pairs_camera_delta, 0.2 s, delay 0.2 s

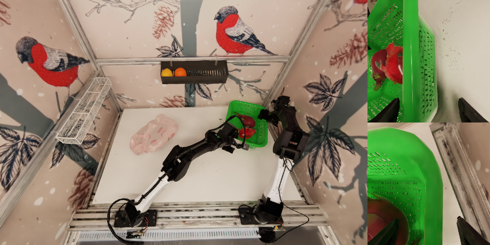R 559 -26 1034, 0 15 99, 94 34 -5, 75. L 319 122 924, 68 17 71, -28 96 5, 76. Camera 864, -1 -64 -77

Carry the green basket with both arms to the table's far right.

R: position x=+3 y=-10 z=-20 rotation rx=+2.2 ry=+0.9 rz=+1.3 grip=+1 | L: position x=-11 y=-13 z=-18 rotation rx=+1.3 ry=-0.3 rz=-1.3 grip=+1
